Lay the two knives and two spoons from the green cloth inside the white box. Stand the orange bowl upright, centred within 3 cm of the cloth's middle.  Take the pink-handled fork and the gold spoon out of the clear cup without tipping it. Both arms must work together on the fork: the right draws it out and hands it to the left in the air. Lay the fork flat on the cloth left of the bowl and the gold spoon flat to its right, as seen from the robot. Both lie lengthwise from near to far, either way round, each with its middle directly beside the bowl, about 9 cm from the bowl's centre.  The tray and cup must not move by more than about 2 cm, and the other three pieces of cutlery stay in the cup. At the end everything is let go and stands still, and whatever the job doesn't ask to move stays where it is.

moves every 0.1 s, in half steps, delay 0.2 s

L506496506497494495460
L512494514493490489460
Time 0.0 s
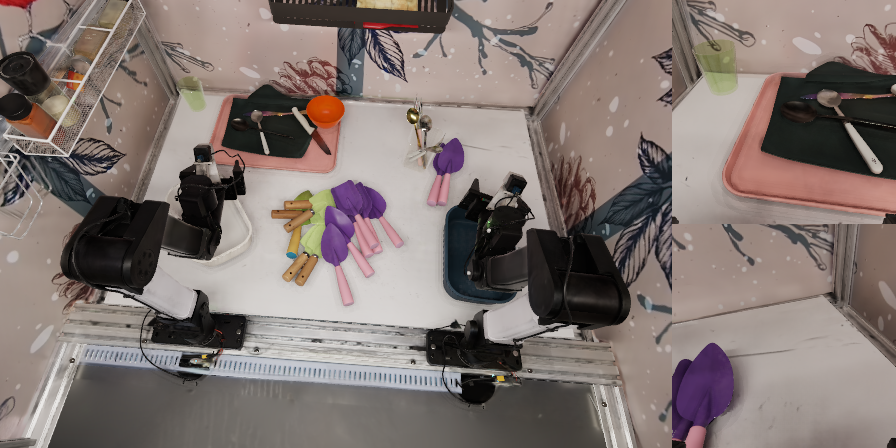C563 R597681369531518593594508467088 L427682386492523597600505508088

L521484527487480481461
L522470538487468473482
L521470540482460469490
L516484536475454467500
L511498531469452465500
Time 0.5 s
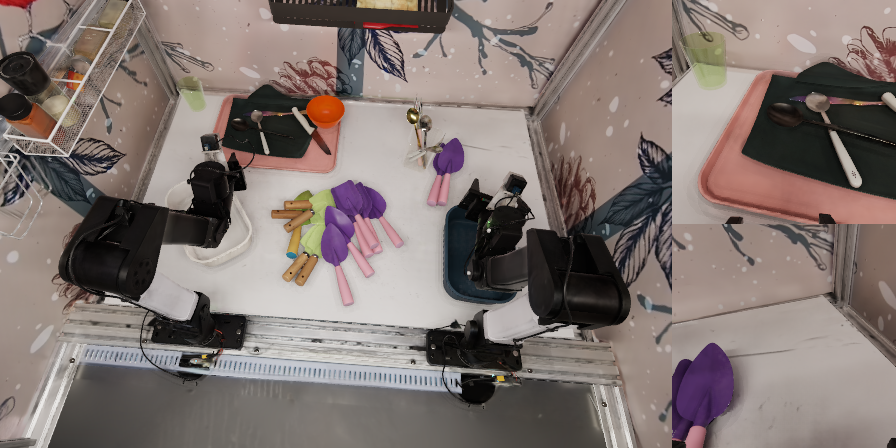C563 R597681369531518593594508467088 L435678392488529595599495514031

L510508528466450466500
L513526525464450468500
L514536523462452467500
L516538522464452468500
L516534522466452468500
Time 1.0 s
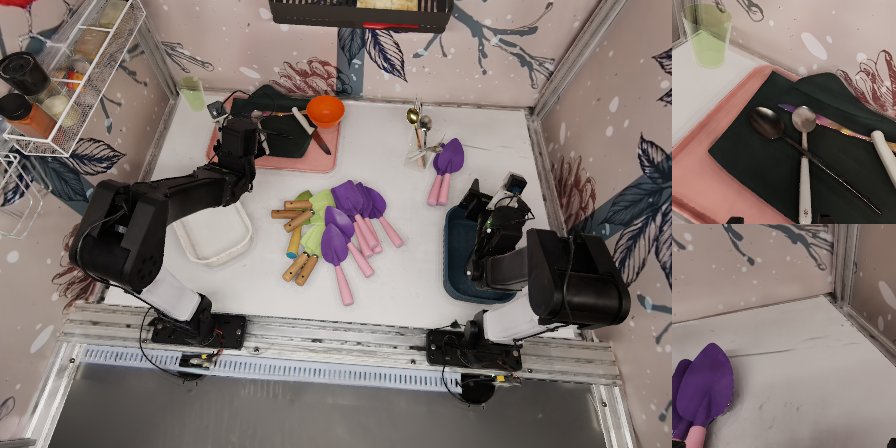C563 R597681369531518593594508467088 L443674403475547585589476539031

L521534521466452468500
L523536520465452470500
L524540518465452470500
L524544516465454472500
L524546512467458473500
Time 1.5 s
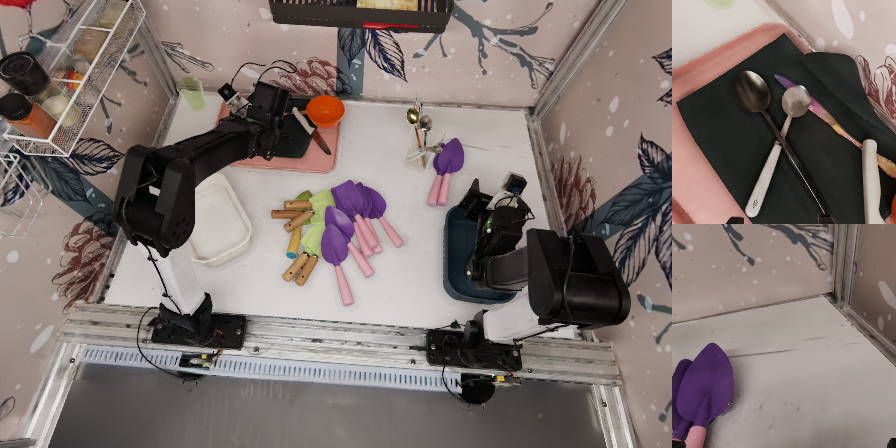C563 R597681369531518593594508467088 L451676414469565569569466563031

L522544503468464475500
L512538489472474483500
L509534486473478487500
L507530485476480490500
L508526494480482490500
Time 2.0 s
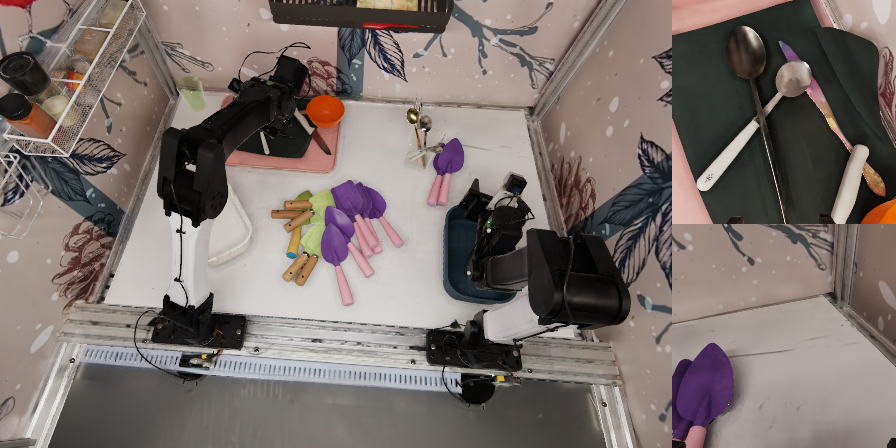C563 R597681369531518593594508467088 L457680420469578554550465579031

L500526485481486494500
L500524485482488497500
L502522488482490497500
L504520493485490495500
L499522489484490497500
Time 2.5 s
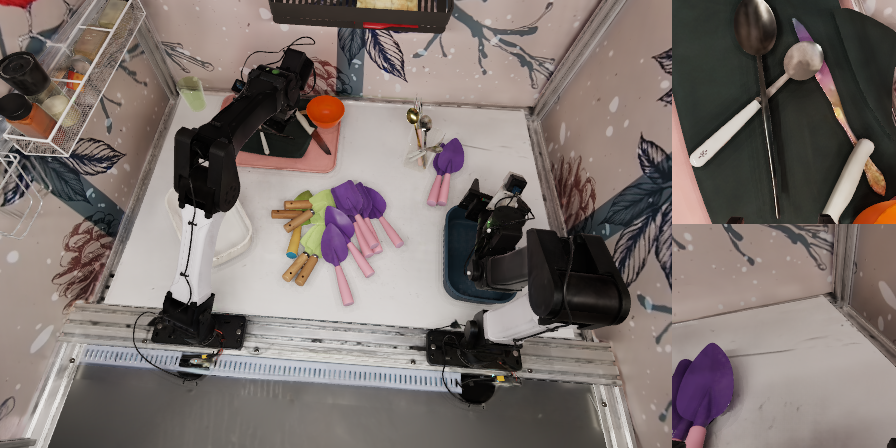C563 R597681369531518593594508467088 L460681422471583548541466585031

L500524487484492499500
L500522487484490499500
L498522487485492500500
L493520481487494502500
L488520477486496504500
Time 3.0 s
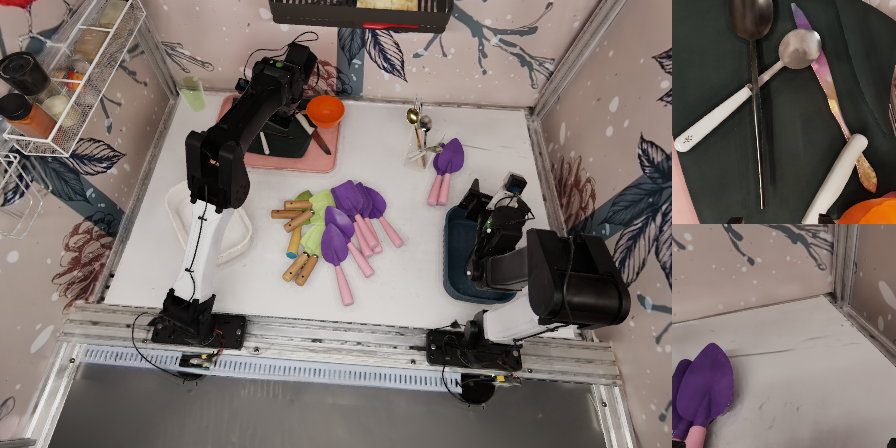C563 R597681369531518593594508467088 L462682425473585545536466587031

L489516482490498505500
L490516484491498503500
L492516487492498504500
L492514487492498504500
L493514489492498504500
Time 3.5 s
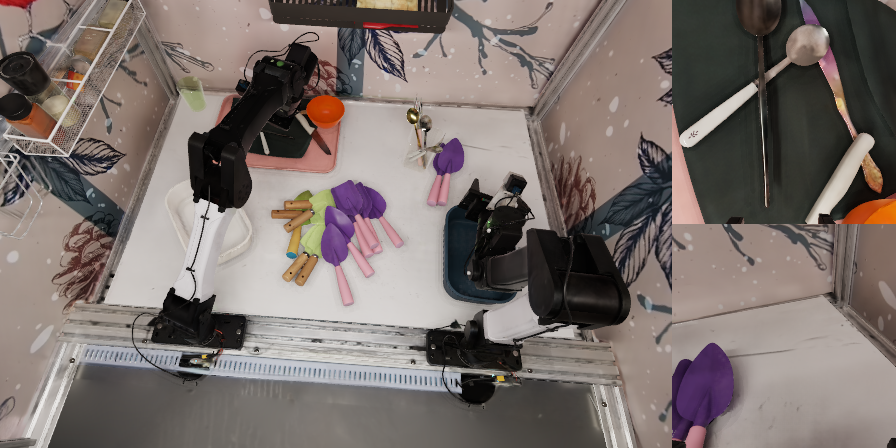C563 R597681369531518593594508467088 L462683423472586542535468588031

L494510494
L497506497
hold
L498490506
L500490506
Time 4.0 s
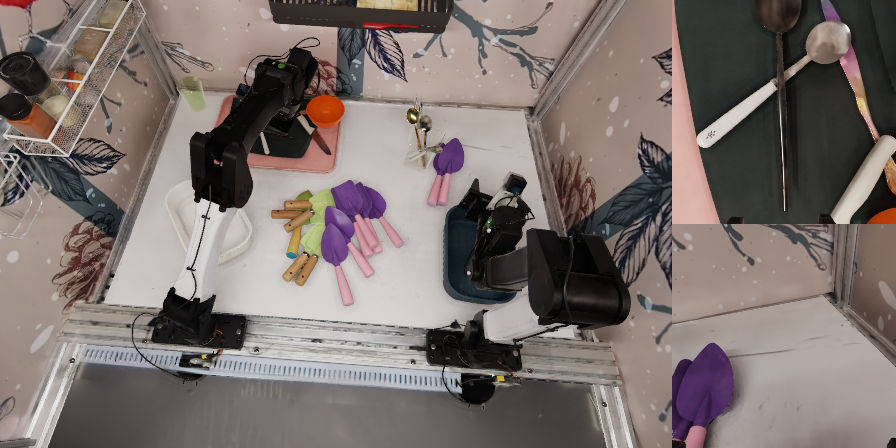C563 R597681369531518593594508467088 L461686421470588538535473590031

L501494504
L499498502
L497498501
L491518510502502501494
L485538516502502501494
L475560526500504500500
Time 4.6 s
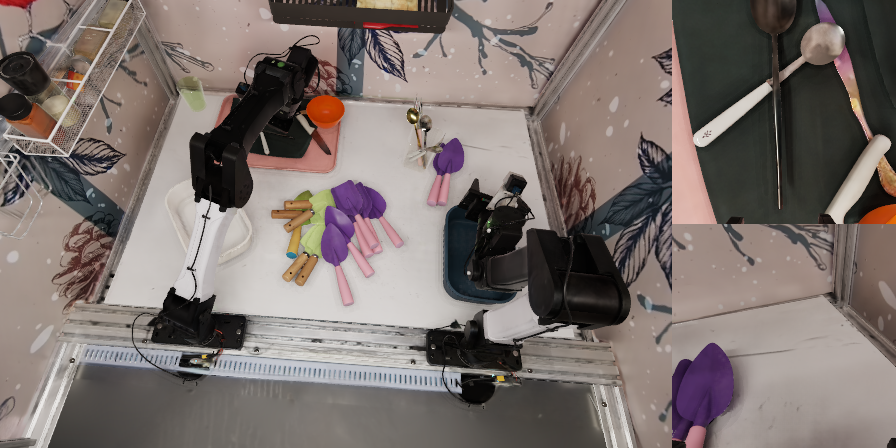C563 R597681369531518593594508467088 L461685422471587539535472589028

L474554536504506499500
L482536536507506498500
L489542530505508497500
L495544524503508499500
L496548520501508498500
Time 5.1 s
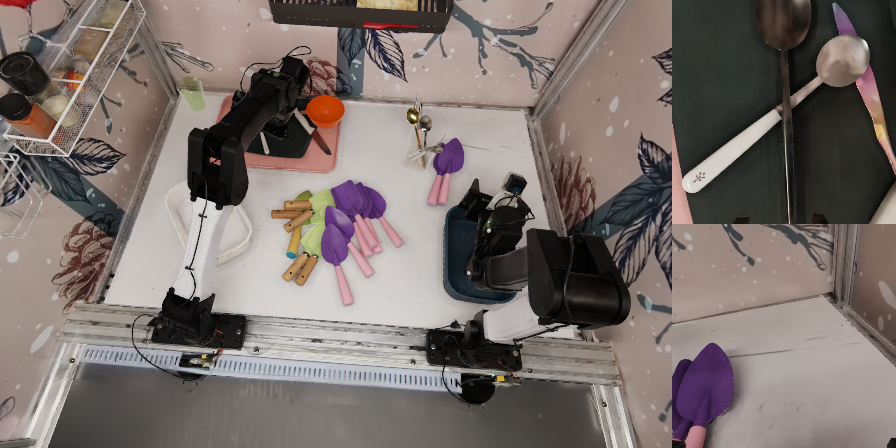C563 R597681369531518593594508467088 L456694426469587539535472589025

L497538516499508497500
L498534514499508497500
L499532510499506497500
L500532508497506497500
L500534506497506497500
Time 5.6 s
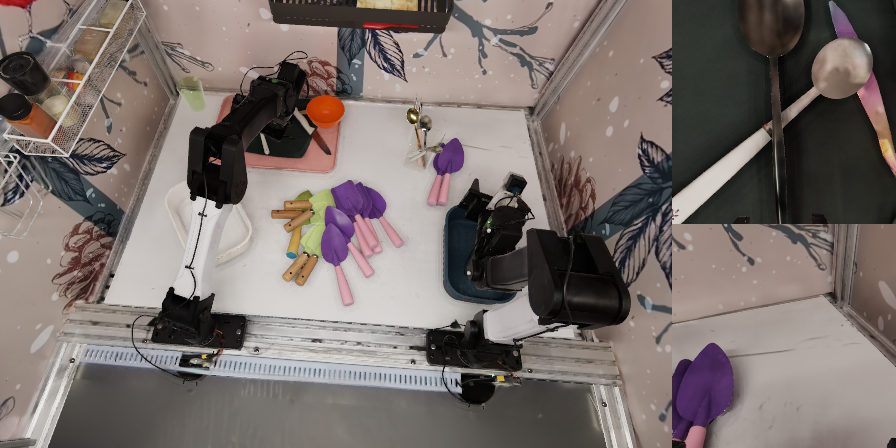C563 R597681369531518593594508467088 L454700429470586541536471588025

L498534506497506497500
L498530506
L501528504
L501526503
L503522499496504499500
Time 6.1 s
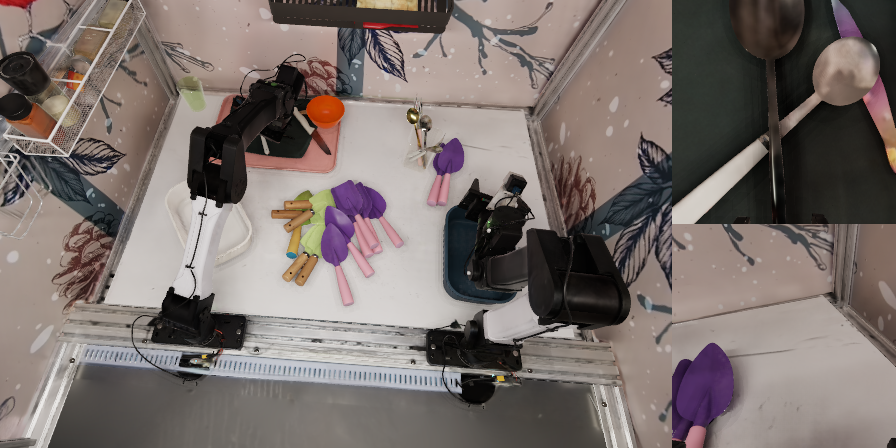C563 R597681369531518593594508467088 L454703430471586541537470588025

L503520499496504499500
L503518499
L503516499
L503512499
L501508498
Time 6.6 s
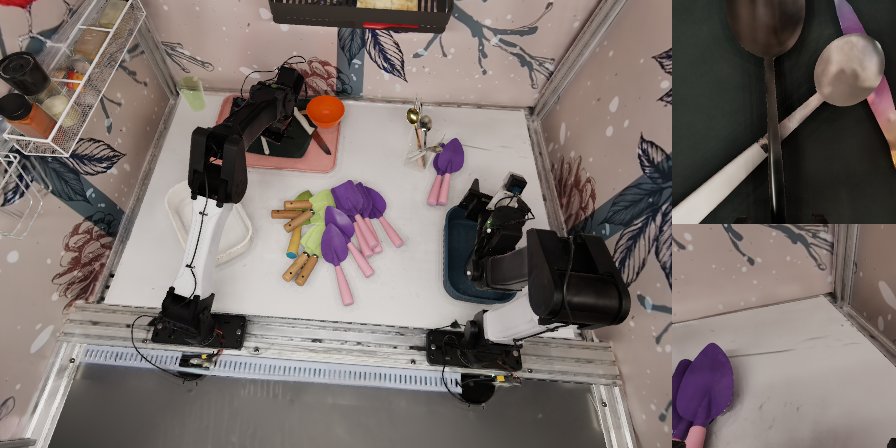C563 R597681369531518593594508467088 L454704430471587541537471588025

L501506498
hold
hold
hold
hold
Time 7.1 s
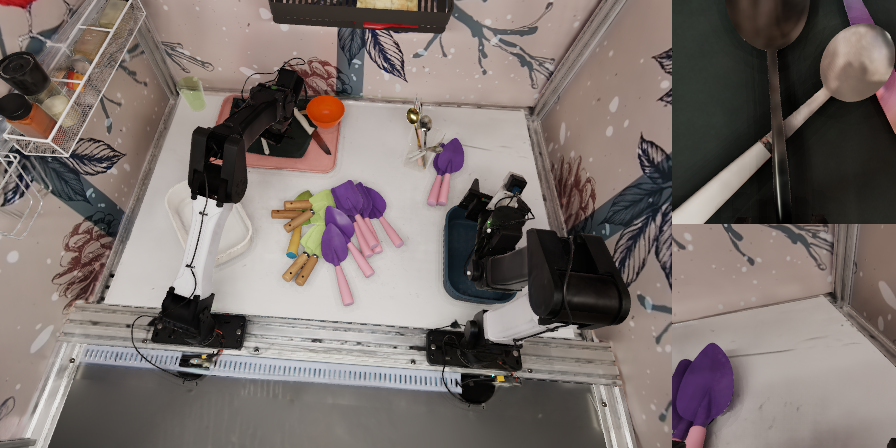C563 R597681369531518593594508467088 L454706430472587540538471588025

L500498500500500500476
L500498500500500500476
L500498500500500500491
L498498499500500500495
L498498499500500500495
L498498499500500500495
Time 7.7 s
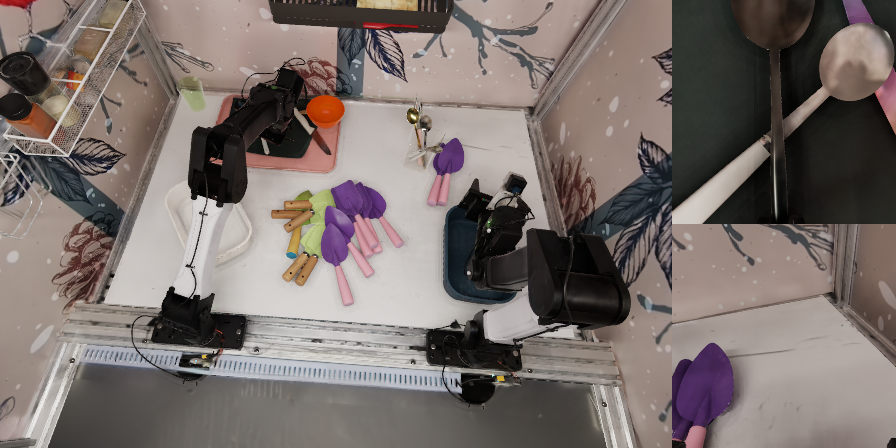C563 R597681369531518593594508467088 L454706430472587540538471588006

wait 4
L499476496
L499452489
L496410480
L494366473
L488332452505502497495
L492348466509502497495
L485350447509506497495
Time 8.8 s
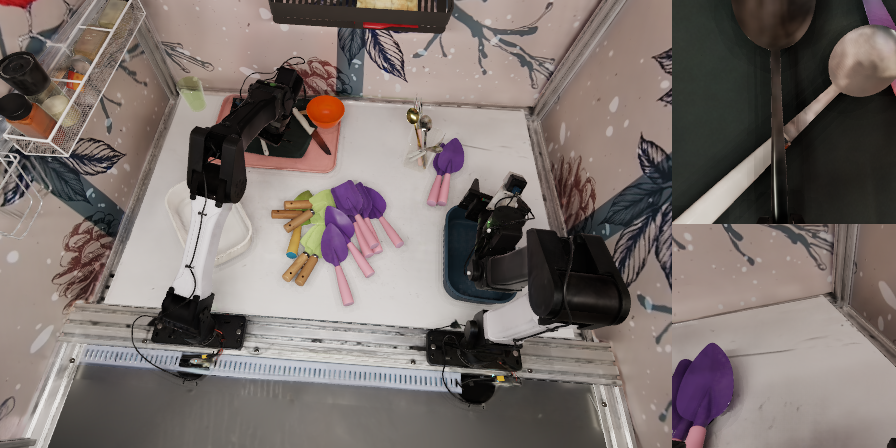C563 R597681369531518593594508467088 L453699426471589536539476589006

L479398433507510498495
L472438414501514498495
L472450416503516497495
L486446458512512495495
L489448463514514494495
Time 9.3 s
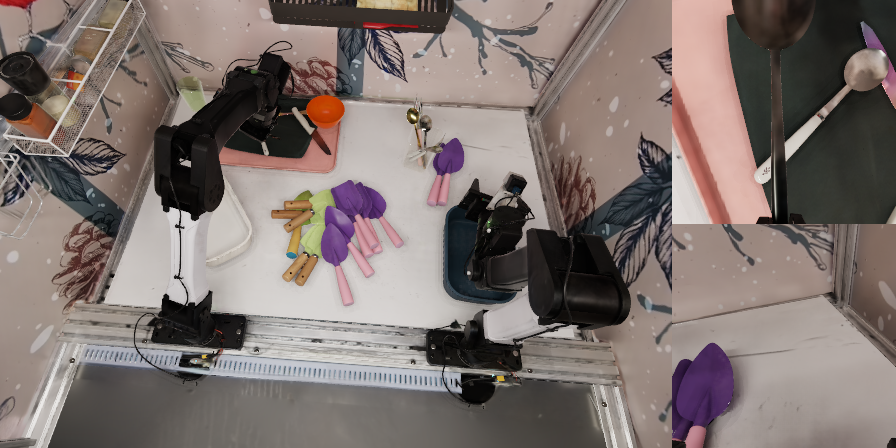C563 R597681369531518593594508467088 L447685410474590535544479587006

L488454458515516492495
L478464435513518493495
L485458455514514494495
L487454462516514495495
L489458461514516494495
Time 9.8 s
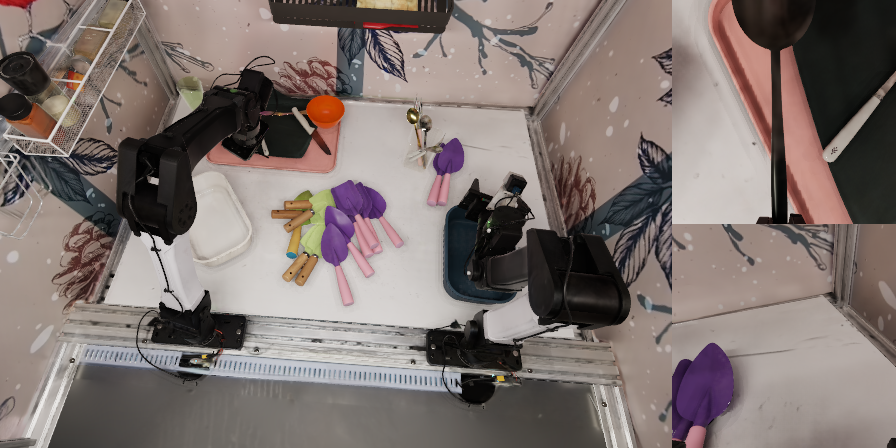C563 R597681369531518593594508467088 L442683395478591536550479584006

L482468438510518495495
L485466453510514495495
L486464456513514493495
L486468452513516493495
L479474433510518495495
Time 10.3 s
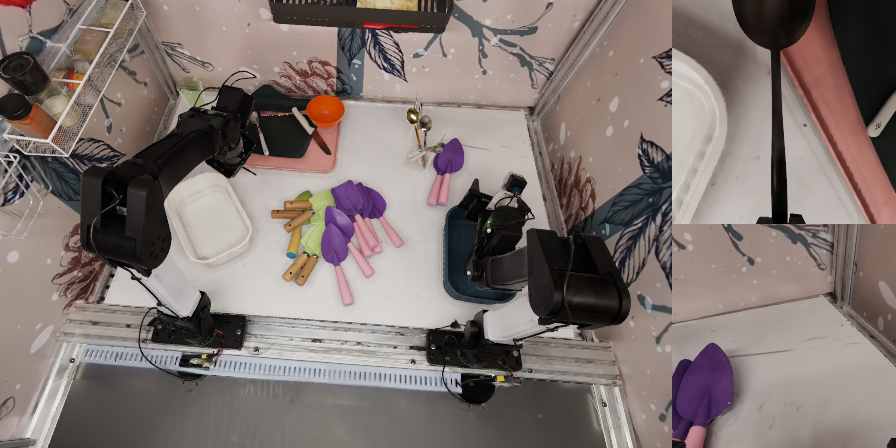C563 R597681369531518593594508467088 L438681384483591539556476579006

L486470452509516497495
L487468454512516495495
L486474450509518497495
L478482428508518496495
L485478447508516496495
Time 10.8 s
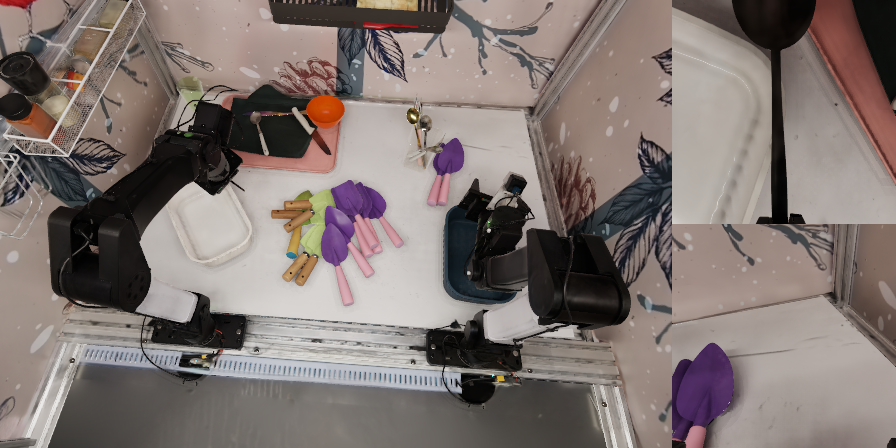C563 R597681369531518593594508467088 L433680371489591541562475574006

L486480445508516496495
L485488441505518497495
L480494424503520497495
L488490446503516497495
L493508454503516497495
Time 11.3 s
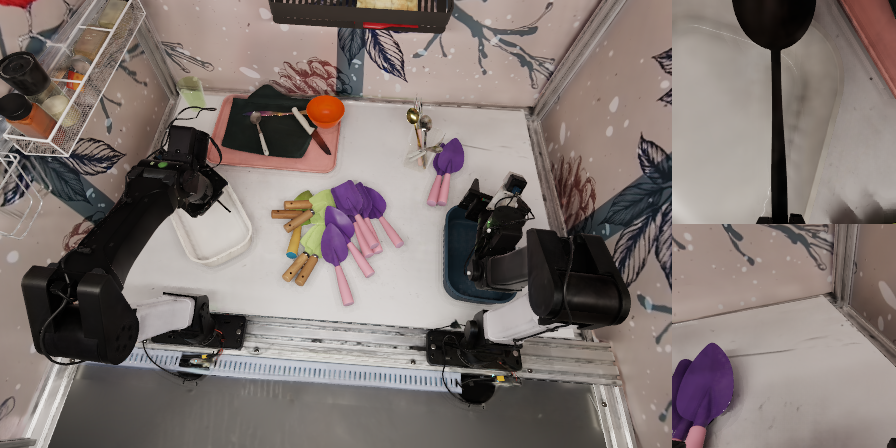C563 R597681369531518593594508467088 L427680357494590542567472569006

L495530456503518499495
L494536458503516499495
L497540482507512498495
L504540508511510497495
L505534516513506498495
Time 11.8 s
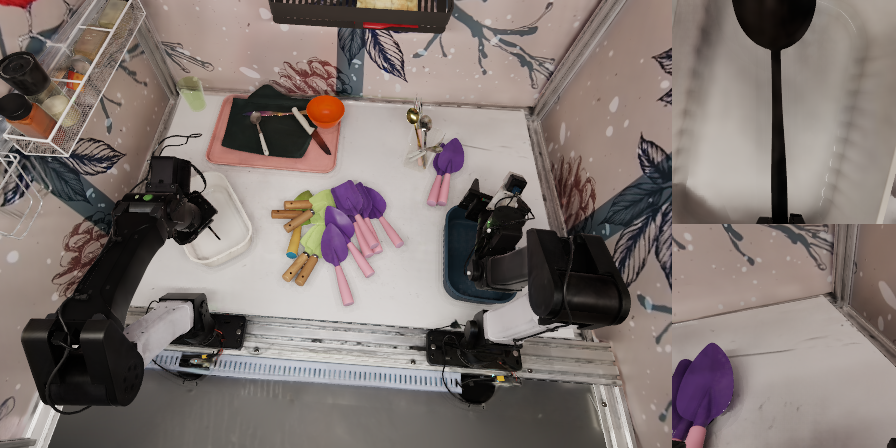C563 R597681369531518593594508467088 L424687345497592539571474566006

L506526523515504498495
L505518531517504499495
L503516530515502498495
L504510526515502498495
L502510521513502500495
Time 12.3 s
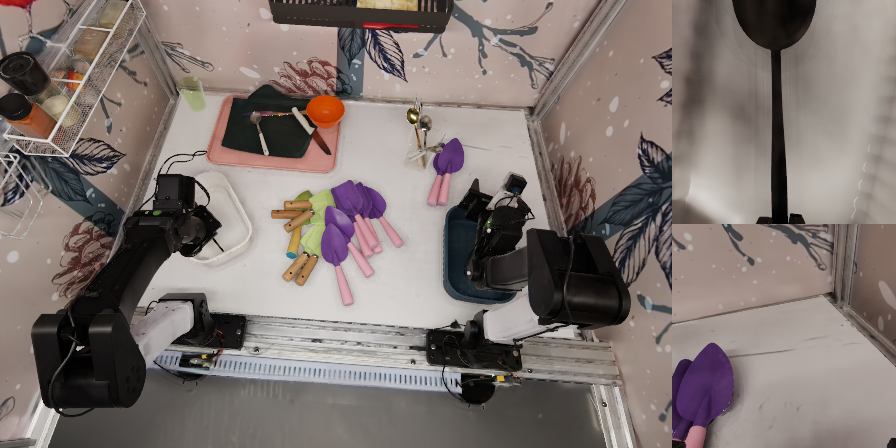C563 R597681369531518593594508467088 L425697344499592539572474564006

L502508520511502499495
L502504520511502499495
L502498520511500499495
L502498520511500499495
L502500520511500499495
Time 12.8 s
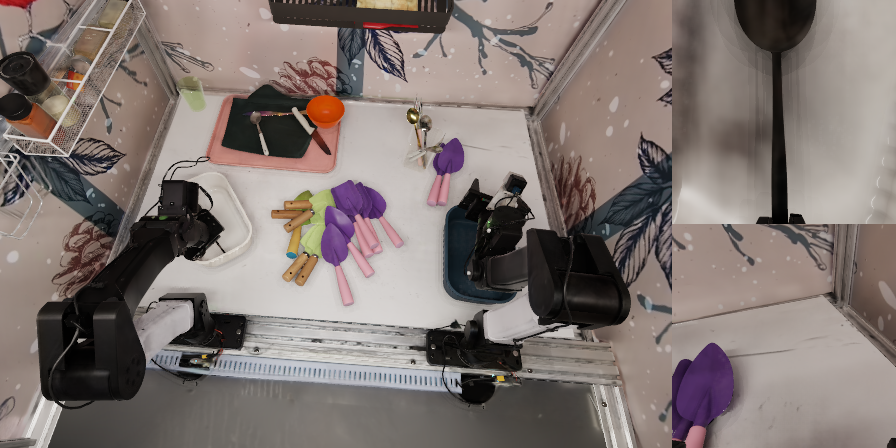C563 R597681369531518593594508467088 L424702345499592540573473563006

L503504518511500499495
L503498518511500499495
L502496513508500500495
L503494511
L503492509
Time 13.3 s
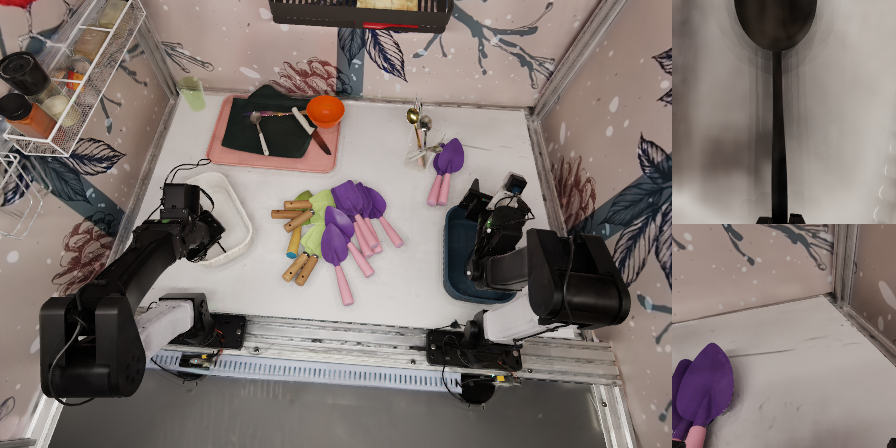C563 R597681369531518593594508467088 L424703346499591542573472563006

L503492509
L501492509
L500492508
L500492508
L500492508
L500494506
L501494504
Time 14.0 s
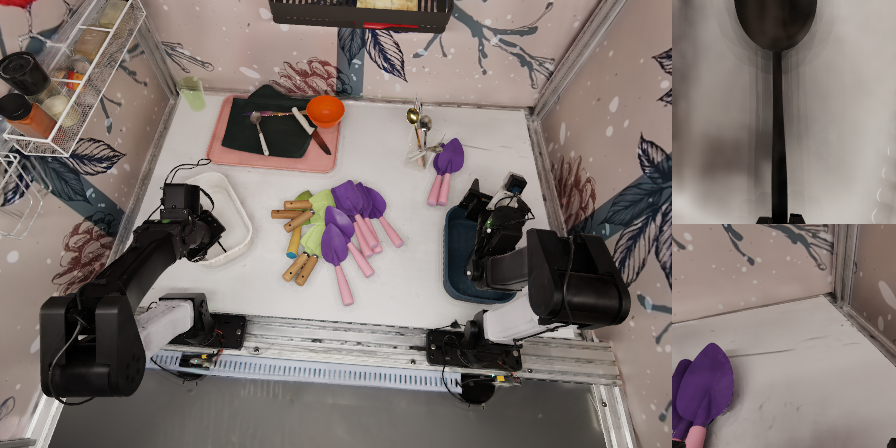C563 R597681369531518593594508467088 L424703346499590543573471563006

L499496504
hold
hold
hold
L500500500500500500516
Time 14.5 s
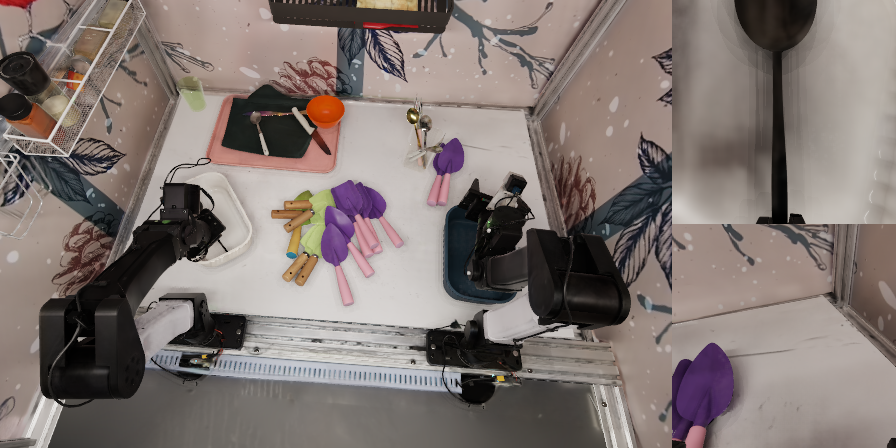C563 R597681369531518593594508467088 L425703347499590544572470562006

L500500500500500500516
L500500500498500499513
hold
hold
hold
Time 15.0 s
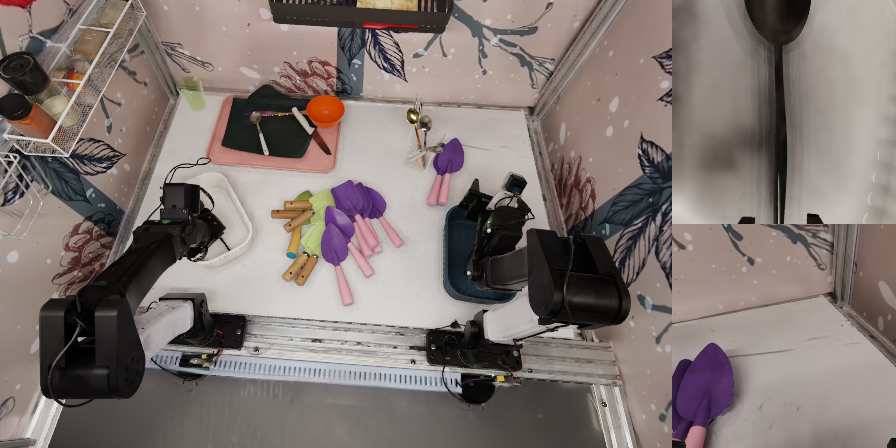C563 R597681369531518593594508467088 L424702347499590544572470562021

hold
hold
L501476498
L502454501
L503414505
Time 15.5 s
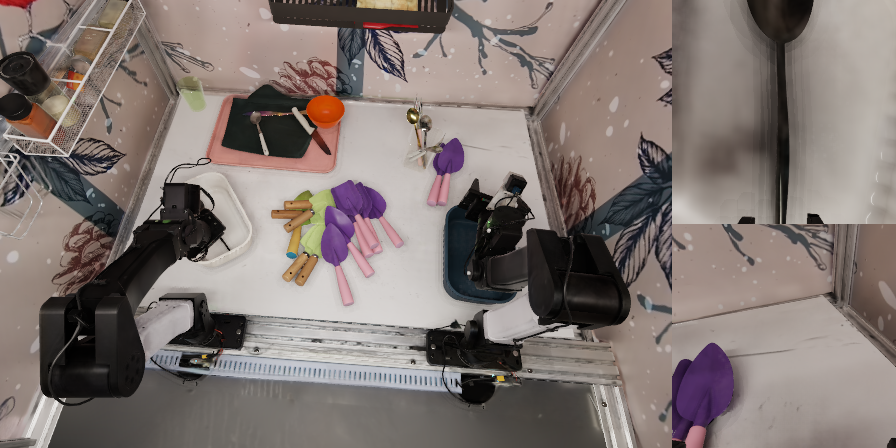C563 R597681369531518593594508467088 L424703347499590543572471563021

L505390506
L512408523497506503500
L518440535492508506500
L522472543487510508500
L521494555488510511500
